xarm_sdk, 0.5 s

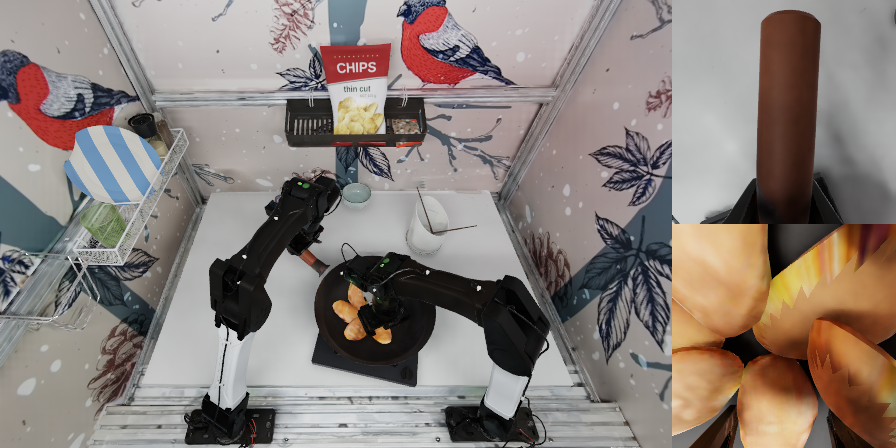R 206 -63 74, -8 -3 -100, 38 -92 0, 61. L 391 162 182, 20 29 -94, 80 -60 -2, 31. Camera -119 51 884, 64 0 -77, -1 -100 -1
right.set_servo_cartesian([206.4, -63.3, 74.4, -180.0, 5.1, 22.4])
right.set_gripper_position(580)
left.set_servo_cartesian([391.4, 162.2, 182.3, -179.0, -20.3, 52.9])
left.set_gripper_position(297)

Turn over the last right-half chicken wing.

right.set_servo_cartesian([203.7, -61.2, 72.4, -178.4, 4.9, 23.1])
right.set_gripper_position(581)
left.set_servo_cartesian([391.2, 162.3, 182.4, -179.0, -20.3, 52.9])
left.set_gripper_position(233)
